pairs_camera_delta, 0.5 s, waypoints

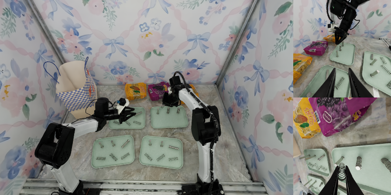R 120 40 981, -34 34 88, 91 35 22, 16. L -79 85 875, 92 -9 37, 33 70 -63, 30. Camera 878, -3 -64 -76

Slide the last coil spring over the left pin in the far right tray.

R: position x=-16 y=+4 z=-1 rotation rx=+0.0 ry=-0.1 rz=-0.1 grip=-16 | L: position x=+0 y=+0 z=+0 rotation rx=+0.2 ry=+0.0 rz=+0.0 grip=+1
